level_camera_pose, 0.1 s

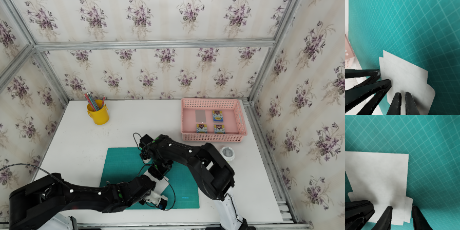R -56 860 360, -2 100 -7, 61 7 79, 26. L -90 862 320, 42 73 55, -43 69 -59, 4. Camera 881, 0 76 64, 100 0 0
R486715340498600493561507579026 L477715330542573555457569441004

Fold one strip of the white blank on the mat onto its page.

R482709336492599489560513579021 L477716329540574554456567440003
